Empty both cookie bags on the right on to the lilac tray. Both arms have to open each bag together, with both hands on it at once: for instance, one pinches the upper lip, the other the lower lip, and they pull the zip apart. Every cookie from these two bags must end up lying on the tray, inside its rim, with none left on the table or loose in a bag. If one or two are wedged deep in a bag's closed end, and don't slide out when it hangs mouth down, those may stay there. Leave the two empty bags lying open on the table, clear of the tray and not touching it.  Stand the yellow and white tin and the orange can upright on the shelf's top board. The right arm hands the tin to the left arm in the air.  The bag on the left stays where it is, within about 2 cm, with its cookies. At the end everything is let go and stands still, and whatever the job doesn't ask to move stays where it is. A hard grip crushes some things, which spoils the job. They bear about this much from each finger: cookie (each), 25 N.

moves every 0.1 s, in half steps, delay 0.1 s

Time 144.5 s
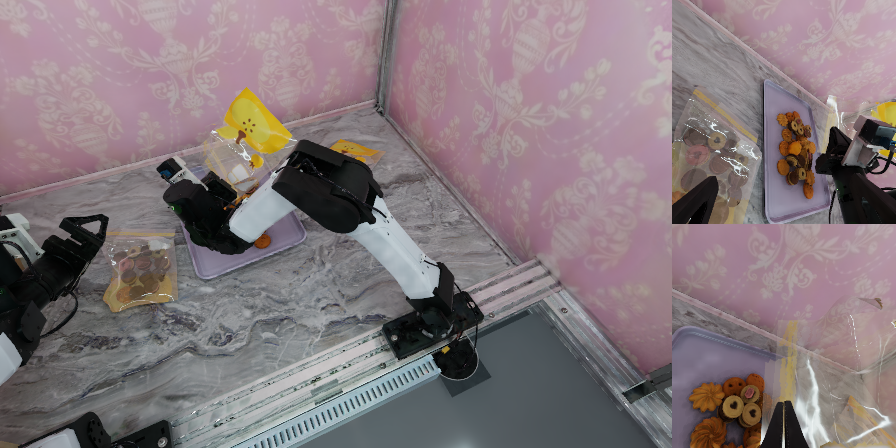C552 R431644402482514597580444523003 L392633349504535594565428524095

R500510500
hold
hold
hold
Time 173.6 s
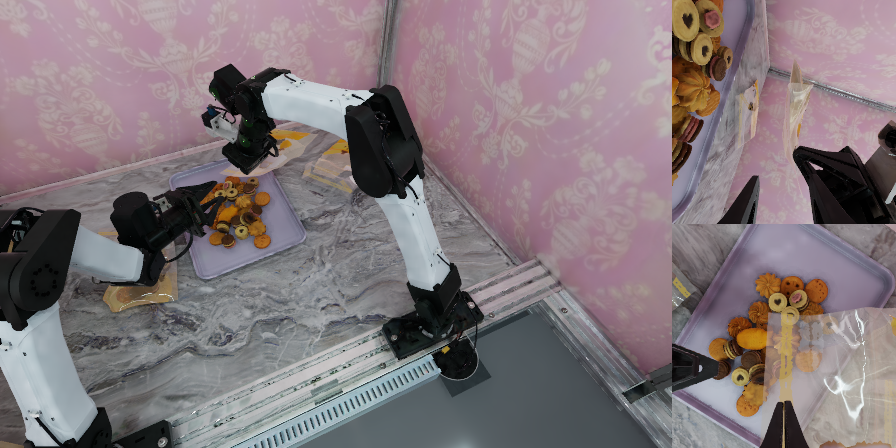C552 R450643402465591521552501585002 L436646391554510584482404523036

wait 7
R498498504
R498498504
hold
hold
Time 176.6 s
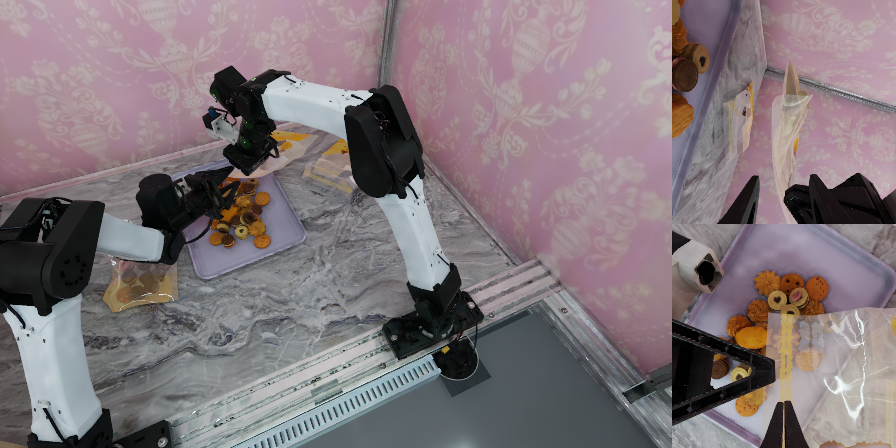C552 R450644402466592521552501585003 L444646403555509583483404522036

L501510503
L500510500
L500510500
L500510500
L500510500
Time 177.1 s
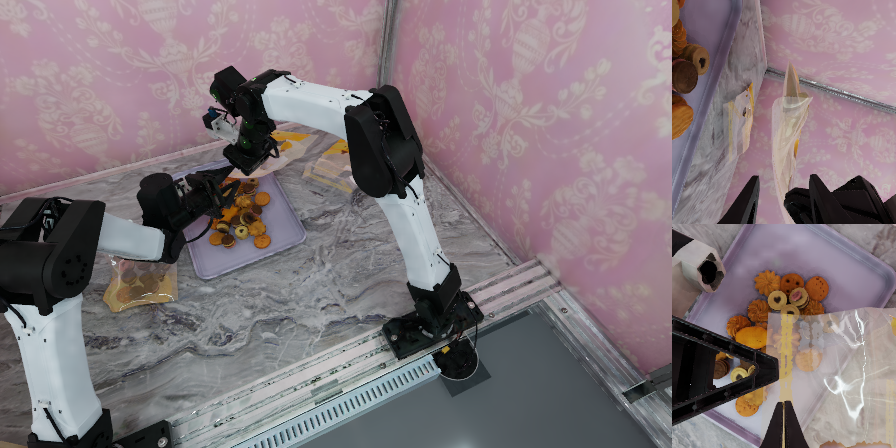C552 R450644402466592521552501585003 L444646403555510583483404522036

L500506500
hold
hold
hold
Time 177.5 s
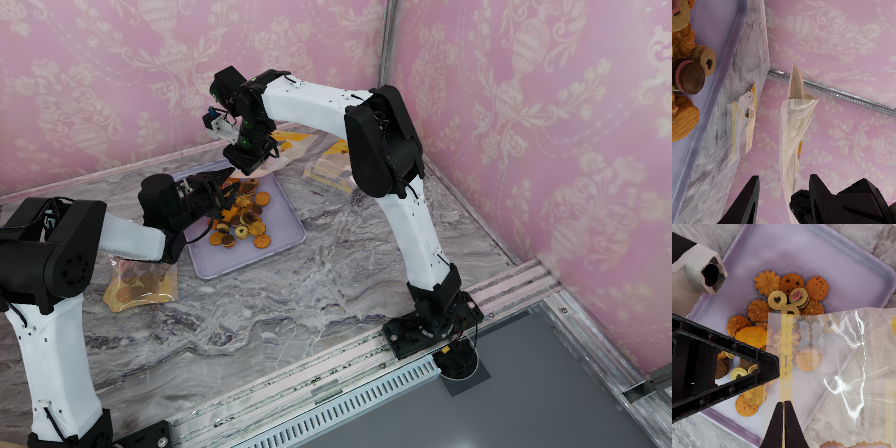C552 R450644402466592521552501585003 L444647403554511583483404524036

hold
L500498500503500499464
L500498500503500499464
L500498500503500499486
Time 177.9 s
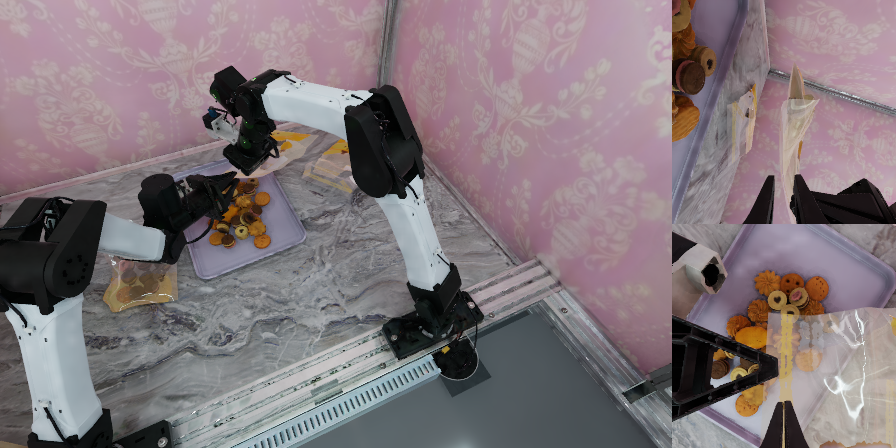C552 R450643402465592521552500585002 L444647403554511583482405524008

hold
L503496499
L503496499
L503496499
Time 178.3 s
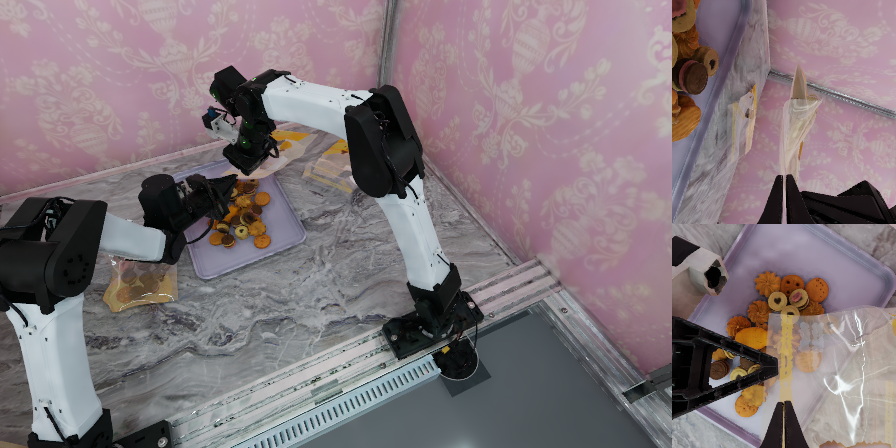C552 R450643402465591521552500586002 L444648403554511584481405524002

L503494499
L501494498
L501494498
L501494498
L501496498
L501496498
L501496498
R501494498493502501498 L501496498
R503486499489502506498
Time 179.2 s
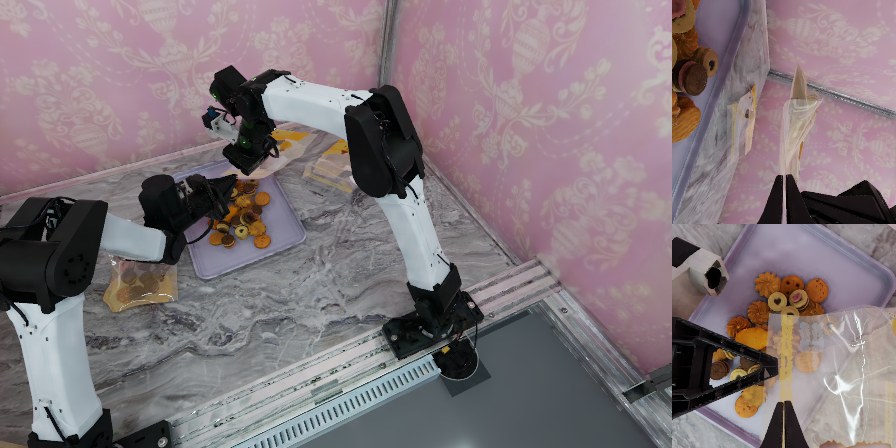C552 R450643402465591521552500586002 L443647403554510584481405524002

R504476500477502512498 L501500498
R506472501467502516498 L503506497
R508470501460500518498 L503510497
R511470500457498519498 L503512497493502497499
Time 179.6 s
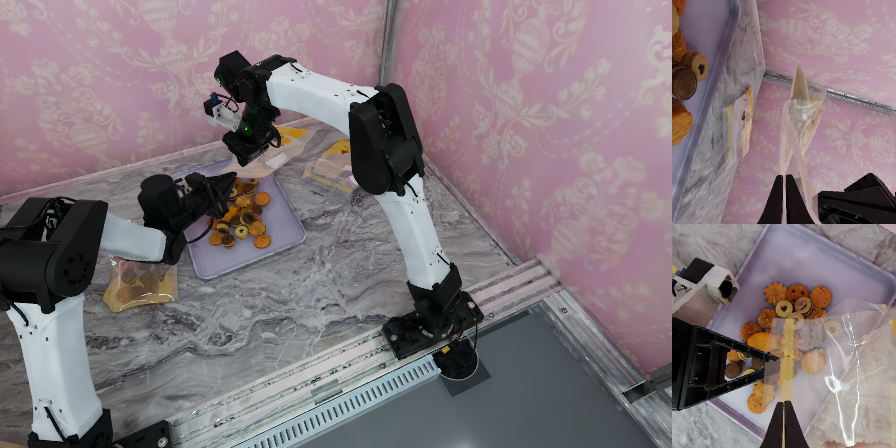C552 R449637403458590513553513584002 L443646404553508584484403520002

R510478498463498515498 L503512497493502497499
R511486494468496513498 L503512497491502496499
R508498491480496507498 L503514497491502496499
R507506490486496503498 L502512496492502494499
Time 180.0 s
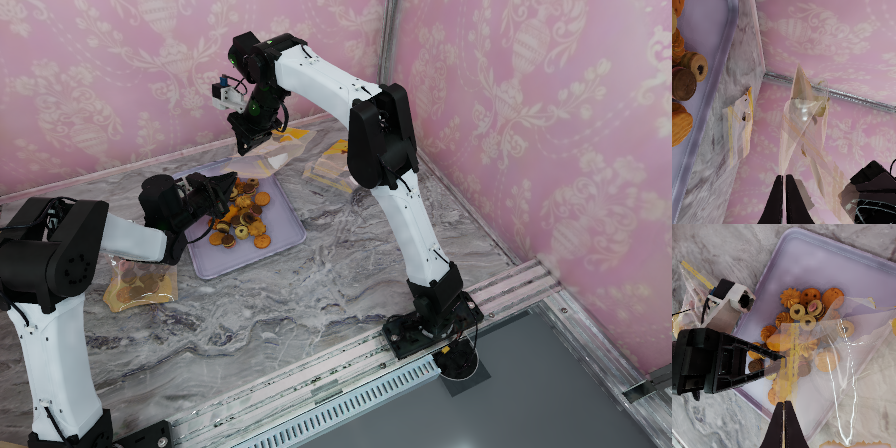C552 R450632405450586500552530580002 L444646404553508585484403519002

R505508489491494501498 L499512497493502495525
R503510488494494499498 L498510499493502495525
R499506491496494500498 L496508500494500498517
R498502495497494503498 L495508502494498498500
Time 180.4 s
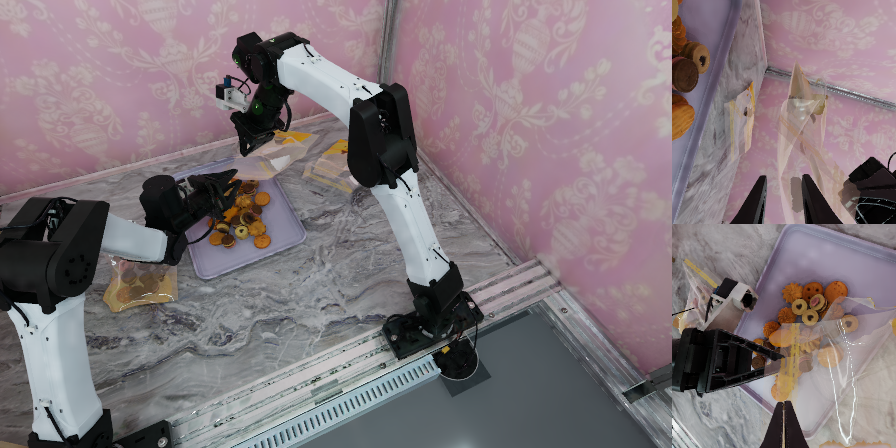C552 R451632404450587497552533578003 L445647403555509583484404521025

R498502495 L494508504496496498500
L494508504
L491506496
L485502489
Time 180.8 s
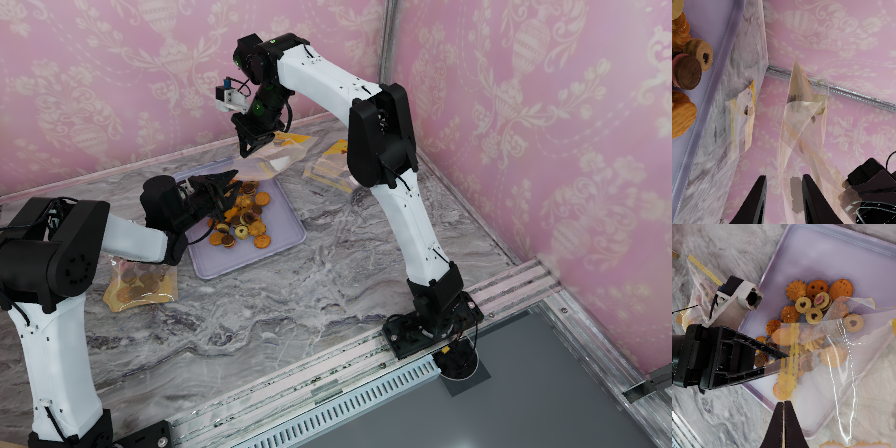C552 R451633404449586494550535579003 L445647403556509583483404522026

L474498469
L462486456
L446464438507496505500
R498496506 L435448424509496510500
